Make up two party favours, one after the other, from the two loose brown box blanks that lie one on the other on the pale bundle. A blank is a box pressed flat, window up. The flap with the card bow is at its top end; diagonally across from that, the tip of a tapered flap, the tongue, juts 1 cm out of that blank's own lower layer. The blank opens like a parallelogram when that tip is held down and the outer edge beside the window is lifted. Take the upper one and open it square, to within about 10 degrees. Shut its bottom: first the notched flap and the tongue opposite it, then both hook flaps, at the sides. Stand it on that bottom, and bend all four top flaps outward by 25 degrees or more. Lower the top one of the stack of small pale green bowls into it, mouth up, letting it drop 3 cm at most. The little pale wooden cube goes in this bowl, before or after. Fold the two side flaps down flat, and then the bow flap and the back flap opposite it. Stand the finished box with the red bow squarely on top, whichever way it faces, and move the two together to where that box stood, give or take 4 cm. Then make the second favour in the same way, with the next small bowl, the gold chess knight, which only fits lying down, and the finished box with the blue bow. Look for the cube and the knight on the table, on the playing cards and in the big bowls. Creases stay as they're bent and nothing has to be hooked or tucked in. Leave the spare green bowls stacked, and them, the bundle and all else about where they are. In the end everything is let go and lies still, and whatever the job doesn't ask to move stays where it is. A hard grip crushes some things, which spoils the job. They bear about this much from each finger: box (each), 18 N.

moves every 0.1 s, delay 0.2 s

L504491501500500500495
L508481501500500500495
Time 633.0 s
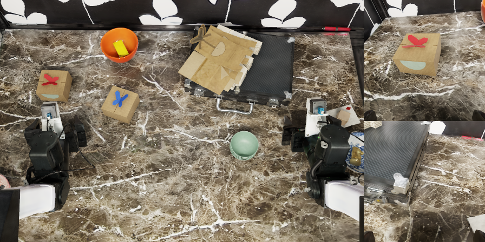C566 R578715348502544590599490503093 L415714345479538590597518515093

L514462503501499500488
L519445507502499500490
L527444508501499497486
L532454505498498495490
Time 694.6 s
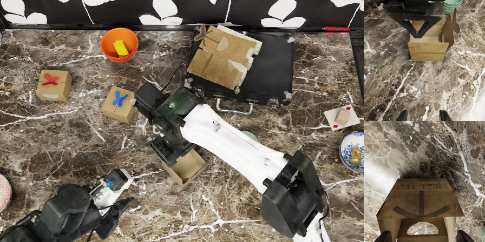C566 R496708321498600506575497567059 L467694291558564550565500424029

R510509489494499497494
R510509489494499497494
R510509489494499497494
R511510489495499497494
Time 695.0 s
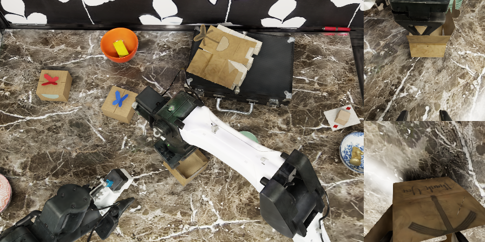C566 R496712321500600505574497567051 L467694291558564550565500424029

R511510489495499497494
R512507490495499496494
R513503492496499495494
R514501492497499495494
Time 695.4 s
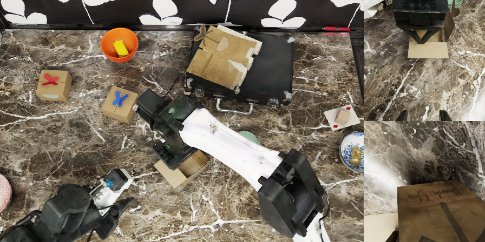C566 R495715320497600503574500567042 L467694291558564550565500424029

R514501492496499495494
R514501492496499495494
R514499492496499495494
R512499492497499495500
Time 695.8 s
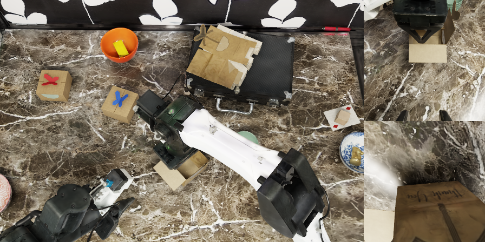C566 R495715320497600503574500567033 L467694291558564550565500424029

R510499493497499496500
R506498494498499498500
R503498497
R501498499
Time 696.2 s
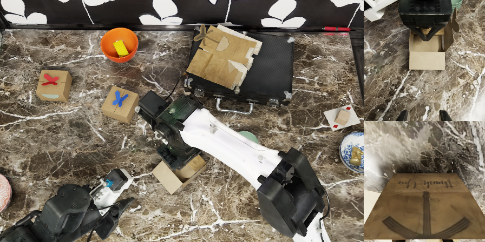C566 R498716318501600500574499567029 L467694291558564550565500424029

R499496500
R498496501
R498496500
R498496501
R498496501
R499497500
R499498500
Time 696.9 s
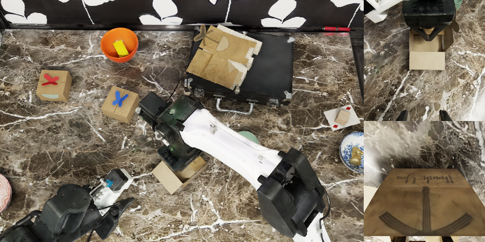C566 R499716317502600499574499568029 L467694291558564550565500424029

hold
hold
hold
hold
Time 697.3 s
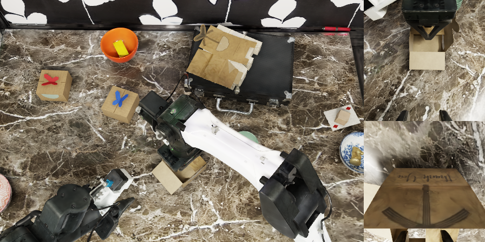C566 R499715318501600500574499568029 L467694291558564550565500424029

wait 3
R500504501500506500500
R501507502500512500500
R501507502500532499500
R500504502500551499500
R499502501501564500505
R499502501501571500505
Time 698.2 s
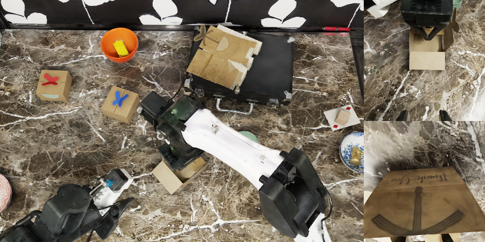C566 R499716318502600500583499555029 L467694291558564550565500424029

R499502500500574500505
R499502500500576500500
R499501500500577500500
R500501500500578499500
